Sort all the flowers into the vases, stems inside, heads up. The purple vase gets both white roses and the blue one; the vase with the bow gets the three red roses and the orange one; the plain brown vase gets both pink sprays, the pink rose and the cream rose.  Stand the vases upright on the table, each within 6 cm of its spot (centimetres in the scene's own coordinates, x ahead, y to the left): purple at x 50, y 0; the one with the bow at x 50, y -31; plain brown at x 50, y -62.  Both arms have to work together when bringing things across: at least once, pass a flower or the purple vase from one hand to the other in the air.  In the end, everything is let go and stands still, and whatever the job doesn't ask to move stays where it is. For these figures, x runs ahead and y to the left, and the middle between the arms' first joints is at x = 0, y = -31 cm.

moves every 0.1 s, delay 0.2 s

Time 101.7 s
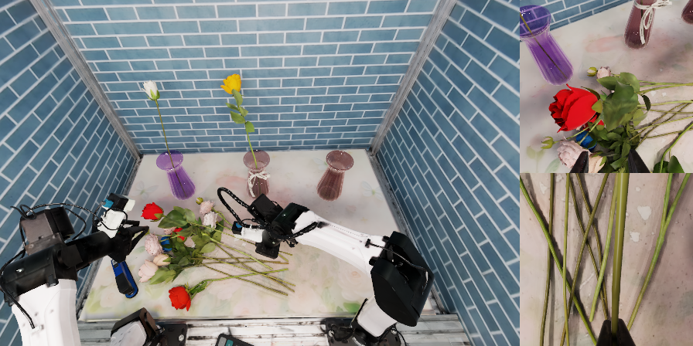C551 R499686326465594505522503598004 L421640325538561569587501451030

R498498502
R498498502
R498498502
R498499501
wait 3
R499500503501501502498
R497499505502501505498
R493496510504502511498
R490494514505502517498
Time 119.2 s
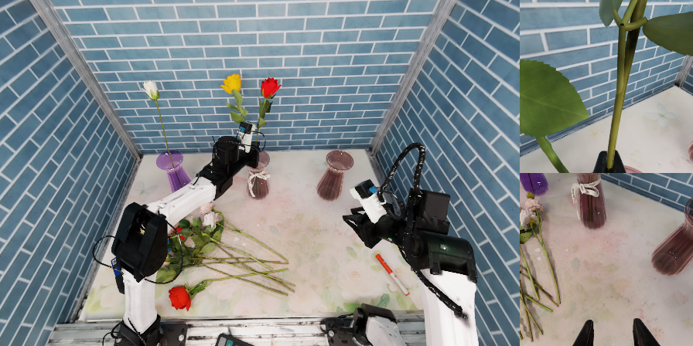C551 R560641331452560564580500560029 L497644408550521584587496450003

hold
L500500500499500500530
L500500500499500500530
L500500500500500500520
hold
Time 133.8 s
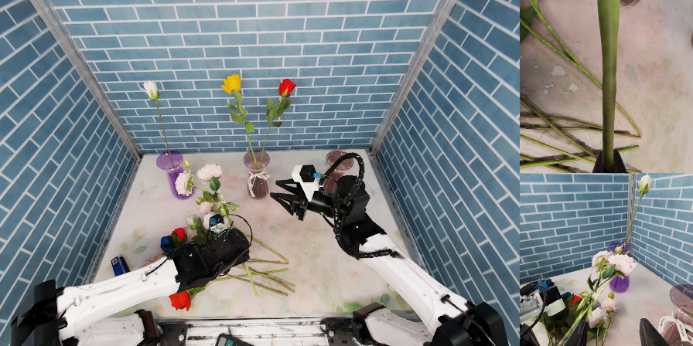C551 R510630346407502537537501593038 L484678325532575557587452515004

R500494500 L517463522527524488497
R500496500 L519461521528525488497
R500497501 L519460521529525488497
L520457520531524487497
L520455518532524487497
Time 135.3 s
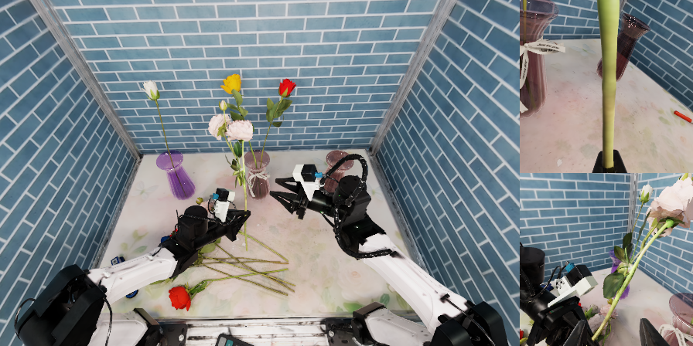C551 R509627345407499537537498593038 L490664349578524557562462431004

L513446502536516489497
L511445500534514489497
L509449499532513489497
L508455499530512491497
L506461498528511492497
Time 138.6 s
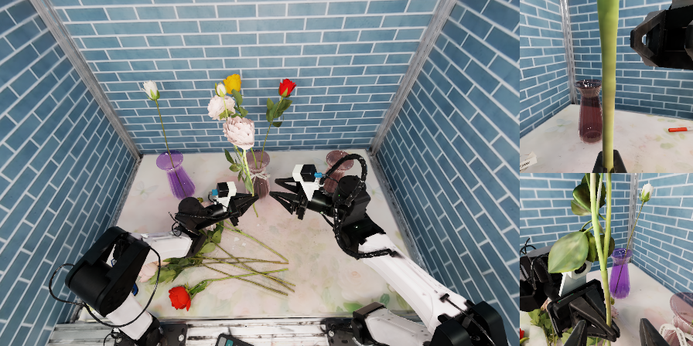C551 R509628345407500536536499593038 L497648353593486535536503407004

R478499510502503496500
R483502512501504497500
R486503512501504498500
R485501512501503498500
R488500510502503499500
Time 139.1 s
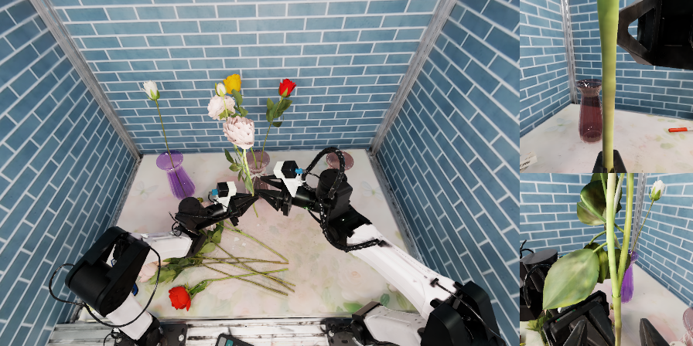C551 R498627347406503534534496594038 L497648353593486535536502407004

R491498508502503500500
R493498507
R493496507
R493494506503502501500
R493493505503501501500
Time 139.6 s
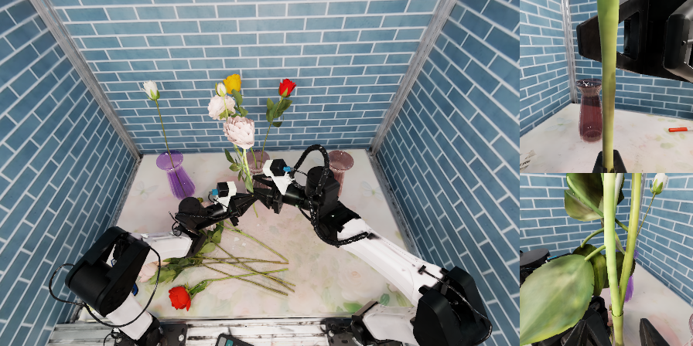C551 R493629350407506536535496593038 L497648353593486535536502407004

R493493505503501501500
R496493505503501501500
R497494504503501501500
R499495502503501501500
R499494502503501501500
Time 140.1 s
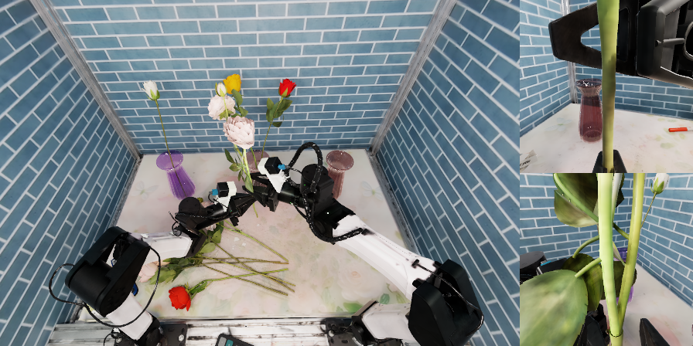C551 R491629351407506536535496593038 L497648353593486535536502407004

R500494501503501501500
R500494501503501501500
R500495501502501501500
R500495501
R500496501502501501462
R500497500501500501462
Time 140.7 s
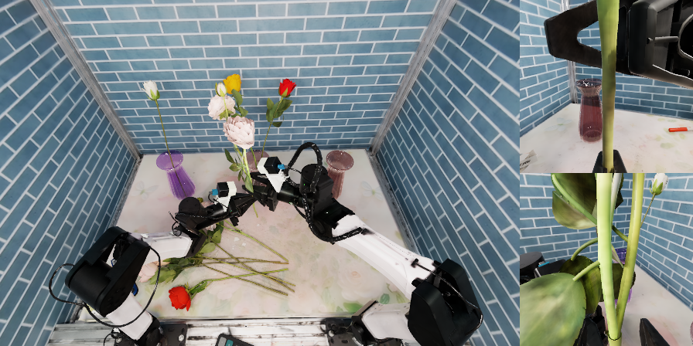C551 R491628352407505536536495593038 L497648353593486535536502407004

R500498500501500501484
hold
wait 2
L500500500500500501532
L500500500500500500532
L500500499500500500522
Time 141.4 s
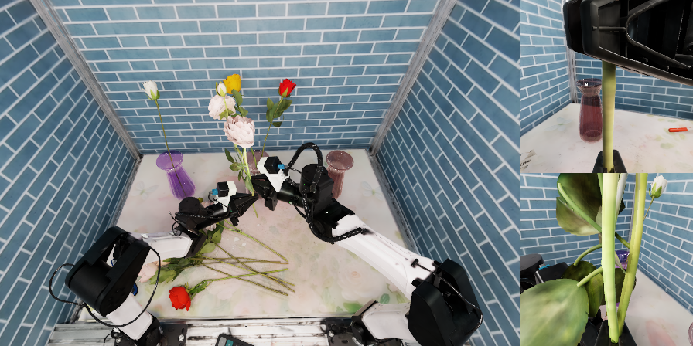C551 R490628352407504537536494593005 L497648353592486535536502407008

R500503500
R500505500
R500505500
R500505500
R500505500
R500505500
R500505500
R500504500
R500504499
R500504499
R500503499
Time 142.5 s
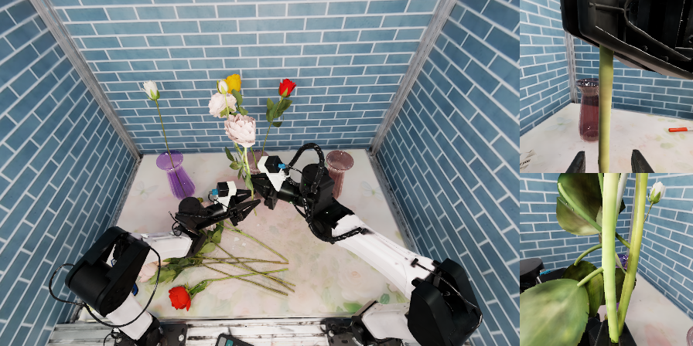C551 R490626352407502537536493593005 L497648353592486535536502407034

R500503499
hold
hold
hold
hold
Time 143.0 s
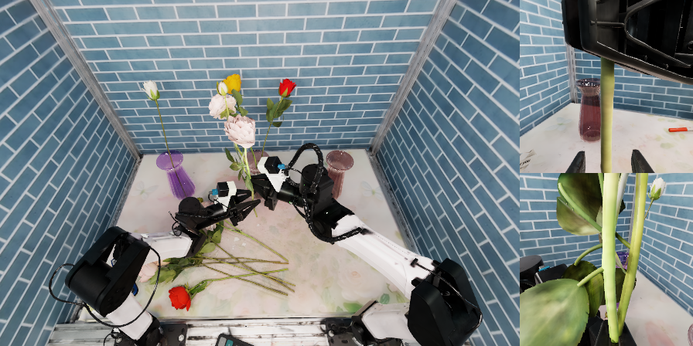C551 R490628352407504537537494593005 L497648353592486535536502407034

hold
L486502495
L472504489
L469503488
L467496485503502499500
L467493481504503498500
L472495481503504499500
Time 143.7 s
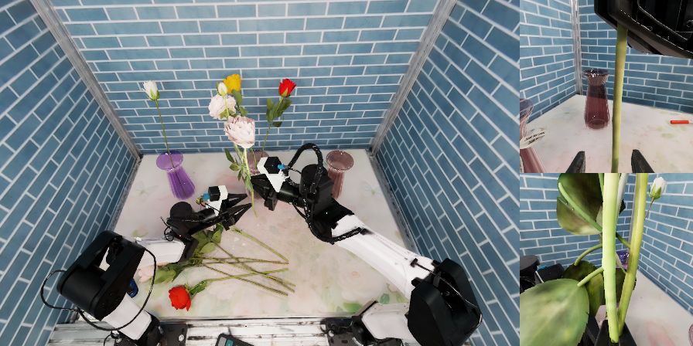C551 R490628352407504537536494593005 L489652352591489539540500408034

R508492504501503500496 L483495485500503499500
R516486509502507499496 L496495490498502499500
R526477515503511499496 L499500493493499499500
R533466518506514499496 L499505496489496499500
R536456520508515500496 L498509499486493499500
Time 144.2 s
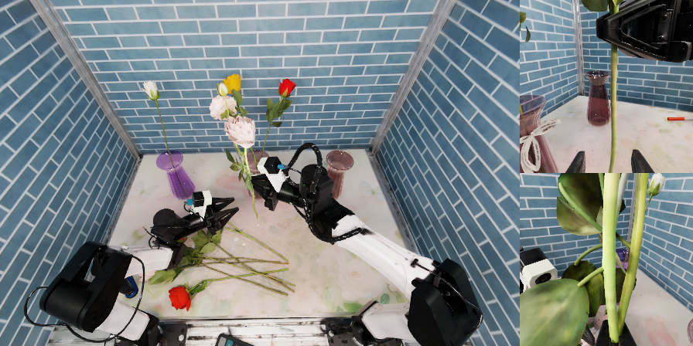C551 R492629353408506539538495592005 L480650348591487540540501408034

R537452519510515500496 L499510500484491499500
R537454519509515499496 L499512501482490499500
R537458518508515498496 L498513502482489500500
R538459518508515498496 L497514503481489500500
R538459518508515498496 L497516503481489500500
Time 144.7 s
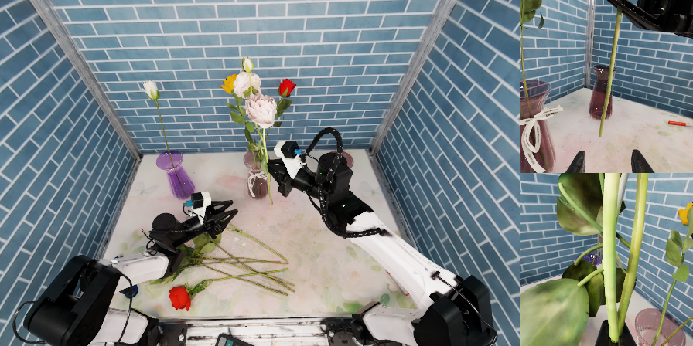C551 R504618361417505555554490583005 L479652347587491549548489413034

R539459517508515498496 L497517502480488500500
R539458517508514497496 L497518502480488500500
R540459516509514497496 L496518501481488500500
R540460516509514497496 L495518502481488500500
R539463516508514497496 L495519501481488500495
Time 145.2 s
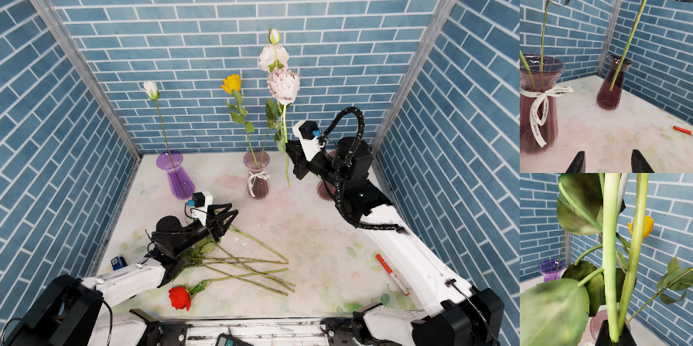C551 R517607369428503570568484571005 L479655346579501561559473424034

R539465517507514496497 L495518500481488500495
R538468518507513496497 L495516500482488499500
R540474521506513496497 L494516500481487499500
R541479523505514496497 L493516500480486499500
R531484518504511496497 L495511500484488499500
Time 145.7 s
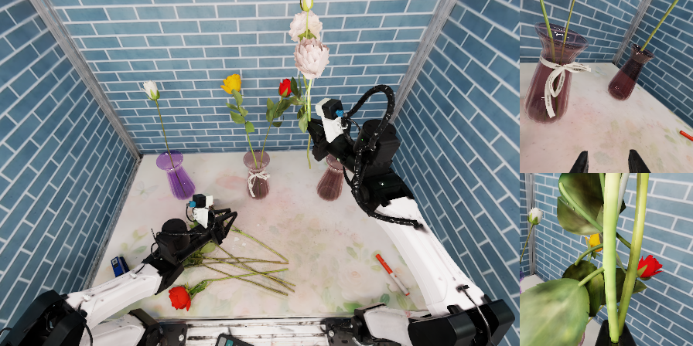C551 R532595376441498581579476557005 L477660346570514570568459440030

R528485516504510496497 L495508501483487499500
R527487515504509497497 L495506501482486499500
R529490517504509497497 L494505500481484498494
R530495518503510498497 L493508498479482498494
R525500516503509498497 L492511497478481499495
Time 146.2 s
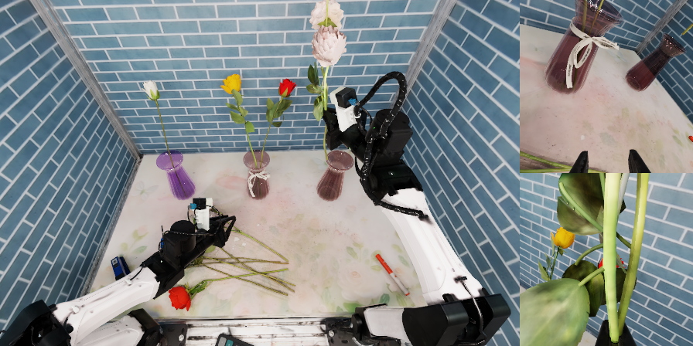C551 R543593383452499588584472546005 L475666344559530575576449461029

R522503515503508499496 L491513496477481499500
R519508514503507500497 L490513495477480499500
R518516515502507500497 L489515493477480500500
R517527516501507502497 L490516492477480500500
R517532517500508503497 L490519491477481501500
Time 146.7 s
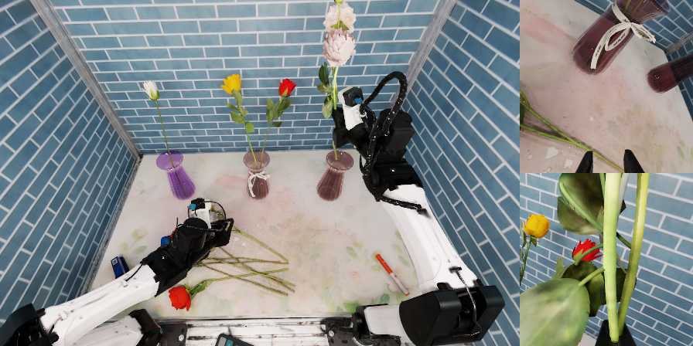C551 R551596388460500592588472538005 L473669342545546576580442488023

R514522514501507503497 L491517492482485502500
R514519513502507503497 L491516491483485502500
R515519512503507504497 L491515491483485502500
R515519511503506504497 L493512492484486502500
R516524513501507505497 L493512491484486502500
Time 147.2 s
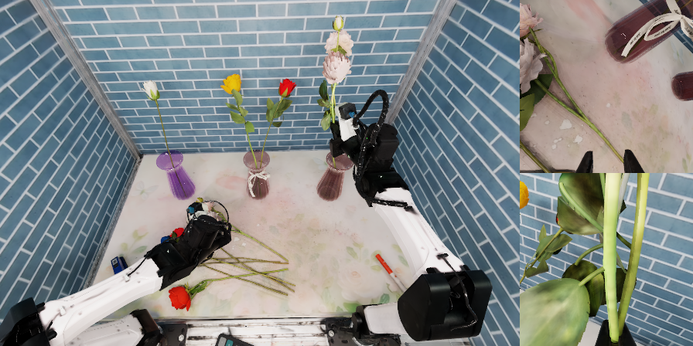C551 R554613393467506594591475533005 L471674339530564571579442519023

R516525513501507505497 L492514489483485502500
R515521511502507505497 L493513489484487502500
R516524511501507505497 L492513488483486503500
R515528511500507506497 L491513487483485503500
R513525510500505506497 L493512487484487503500
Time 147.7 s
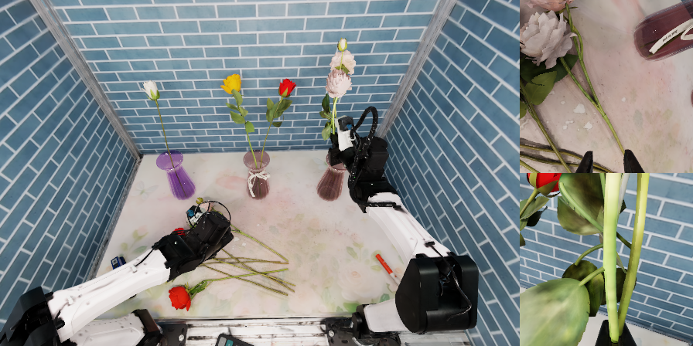C551 R558626396473509596594480528005 L470677336521574564575446539023

R513530510499505506497 L492513486483486503500
R512532509498505507497 L491514484482486504500
R511528508499504507497 L493513484483487503500
R510525507499504506497 L493514481481486503500
R509519507500503506497 L493516478478485503500
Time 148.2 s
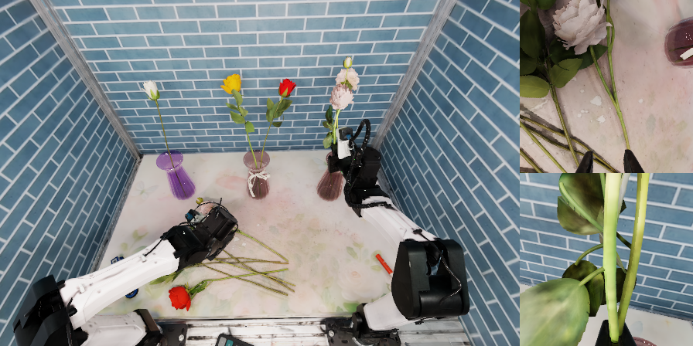C551 R563641399481514597597487521005 L468680334510584553566455560023

R507508506502502504497 L494513481481488503500
R506500505503502503497 L493513479480487503500
R505493504504501502497 L491514477478485504500
R505491503504501501497 L491514476477483504500
R505492503504501501497 L491515475477483504500
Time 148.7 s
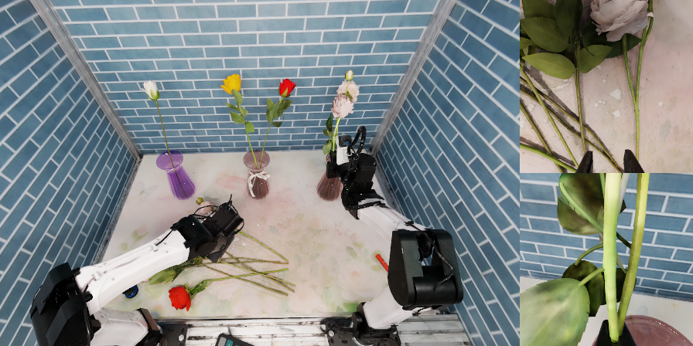C551 R564650400483518597598493519005 L468683330504592539556466576023

R504492503504501501497 L489513476479485504500
R504493503504501501497 L489511477480486504500
R502496502 L490509478481487504500
R502498501 L490509478481487504500
R500500501 L490507481484490505500
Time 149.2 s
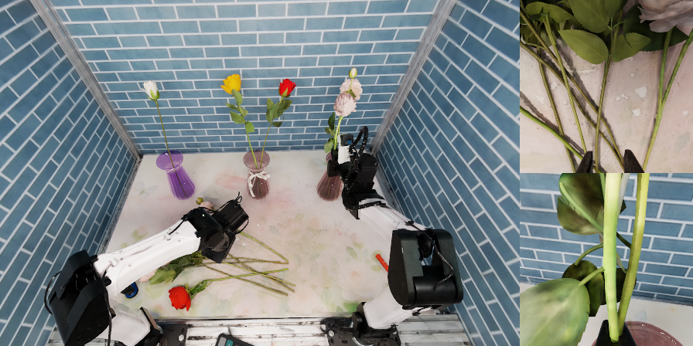C551 R565648400483515597598493518005 L468686326499597523544479587023

L490506482485491505500
L490505482485491505500
L490505484487493505500
L490504485489495505500
L491503485490496504500
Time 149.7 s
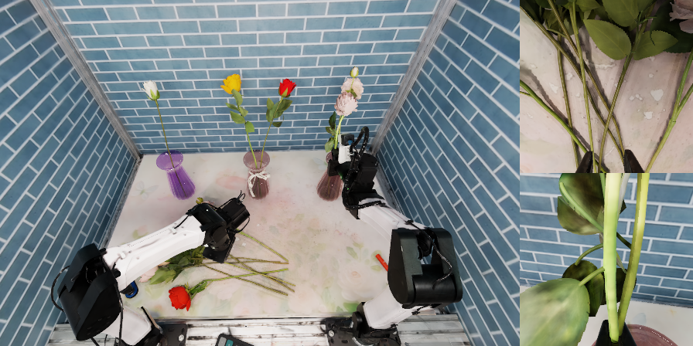C551 R565648401484513598598493517005 L468688323498599512534489593023

L491503486491497504500
L491503487491497504500
L491503488492497505500
L492502489493498505500
L493502491494499504500
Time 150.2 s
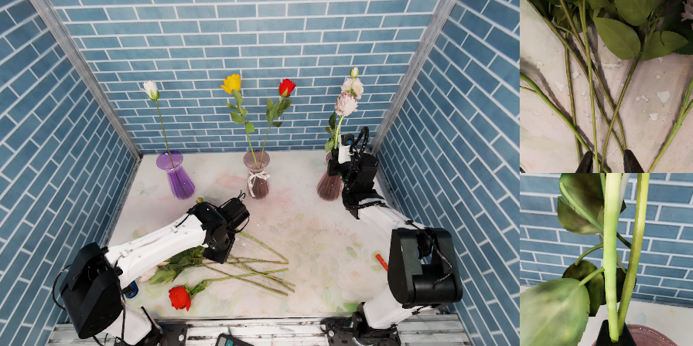C551 R565648401484513598598493517005 L468688322497600509532493595023

L494501493496499503500
L496500495
L498500498
hold
hold
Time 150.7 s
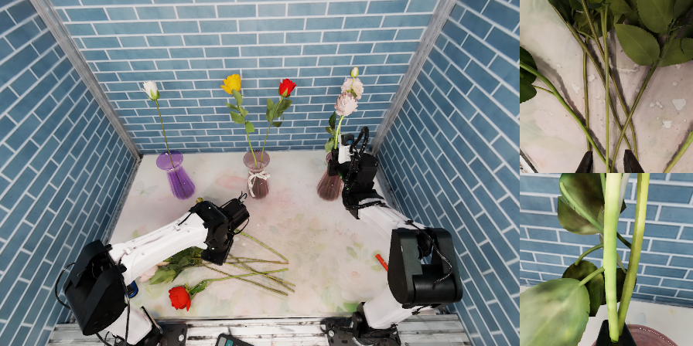C551 R565648401484513598598493517005 L466688320494600503530499595023

hold
R501500500499500499530 L500508501
R501500500499500499530 L500516502
R500500500499500500521 L499531502
L497544501
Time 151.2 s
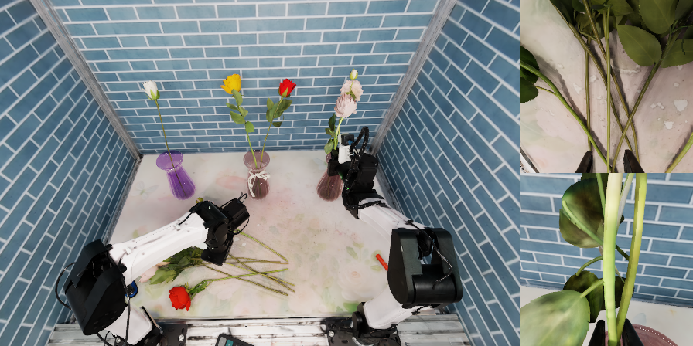C551 R565648401484513598598493517012 L466688319493600502530500595023

L498536501
R501499492 L501531504
R502497485 L503527506503501497500
R503494470500499499500 L500525504502501498500
R504492457500498499500 L499521502
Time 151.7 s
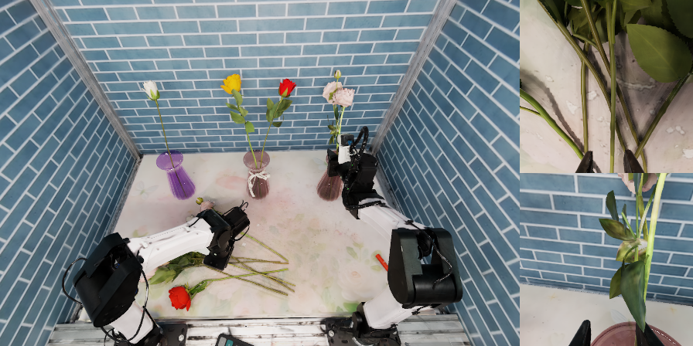C551 R565649400484515598598494517033 L465700319492600501530501596023

R504490455 L500514502
R499491454497494498500 L500509501
R495496454492491498500 L498508500
R493502455489490497500 L497508499
R490507453486488497500 L497508498
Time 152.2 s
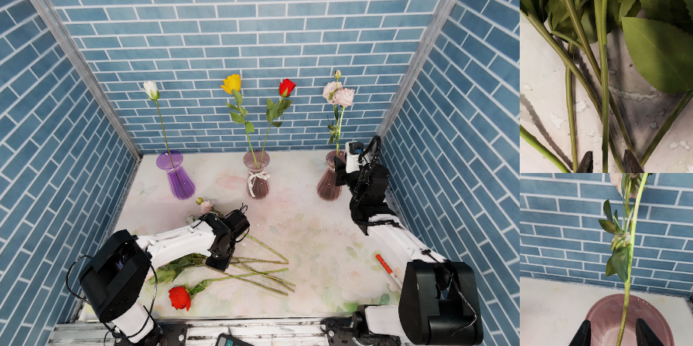C551 R568644386484515598598492518033 L466705320494600503529499596023

R488514451483486497500 L496507497
R487518453481486497500 L496506497
R486517452481485497493 L496506496
R485512451482484497493 L496506496
R486507452484485497500 L497505497
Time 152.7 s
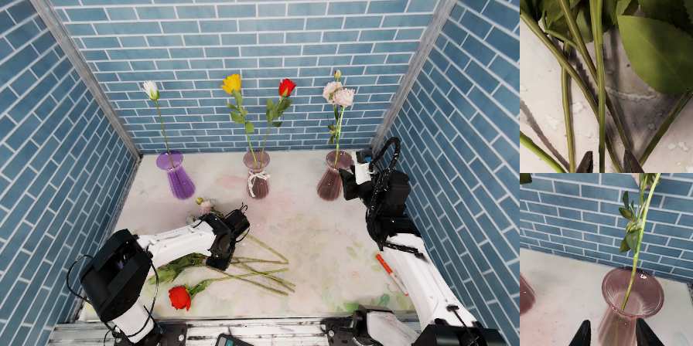C551 R567641370474527593595491529032 L466706321494600503529499596023

R485504449485485497500 L499502500
R483505447484484498500
R484507446483484498500
R484507445483484498500 L500500500500500500477
R483508443483484499500 L500500499500500500477
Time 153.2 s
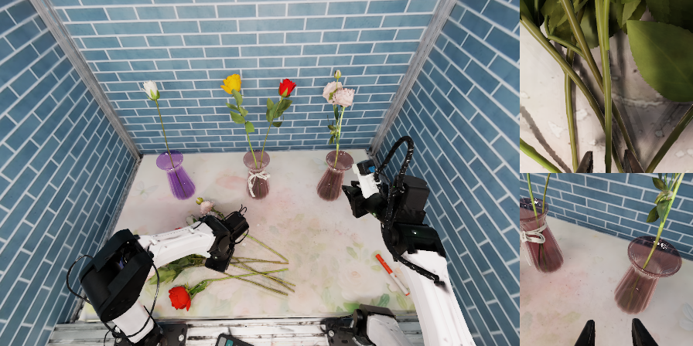C551 R565640353464543583590492543027 L465707320494600502530500595023

R482509446484485500500 L500500499500499500493
R483509453485486501500
R484509459487487501500
R487508471490490502500
R489507480493493503500
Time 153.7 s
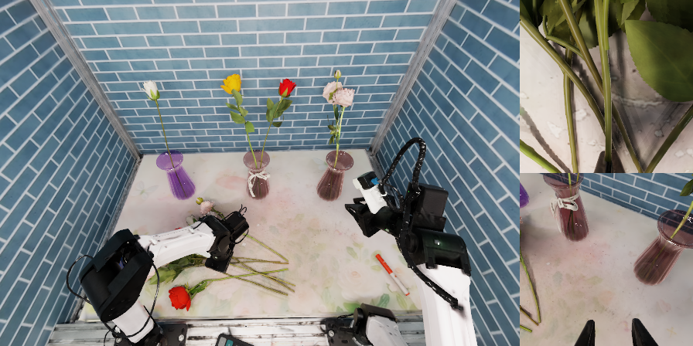C551 R563639337457557570583495555027 L465707320494600503530500595002

R490505486495495504500 L500494499
R491503490497496504500 L500488499
R492501492498496504500 L498474498501501502499
R492500493499496504500 L497459496502502503499
R494500494499497503500 L498459499503503503499
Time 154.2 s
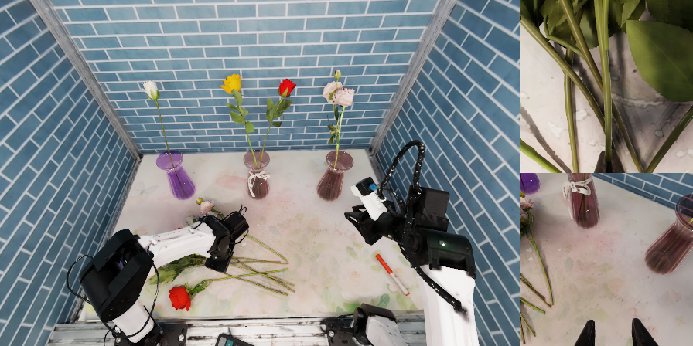C551 R562641333455561565581498559027 L465707320493600502530500595001

R495500496 L497457499504503503499
R498501498 L494462497503504505499
L493464496503504506499
L494465497504504505499
L495468498504504504499
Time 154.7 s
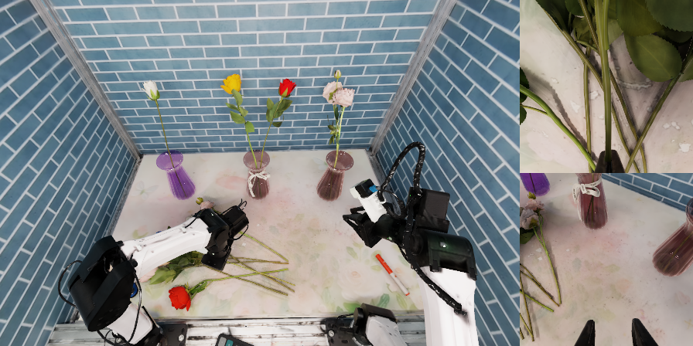C551 R560641331451560563579501561027 L464696319490600502532501595001

L495472498503504504499
L496475500503504503499
L497477500503504503499
L497478500504504502499
L498478500504504502499
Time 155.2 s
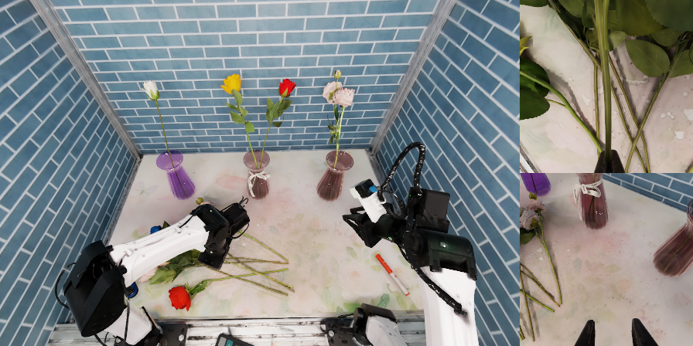C551 R560641331451560563579501561027 L463689317486599503534502594001

L498477501504504502499
L499479502504504501499
L499483502504503501499
L499486502504503501499
L500486502504503500499
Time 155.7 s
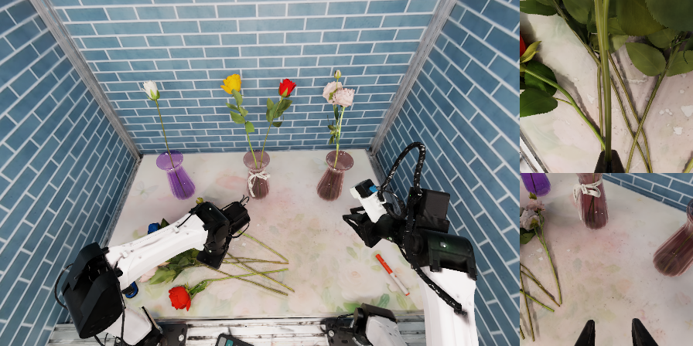C551 R560641331451560563579501561027 L462686317484599503535503594001

L500487503504503500499
L500487503504503500499
L501488503504502500499
L500492502
L499497501
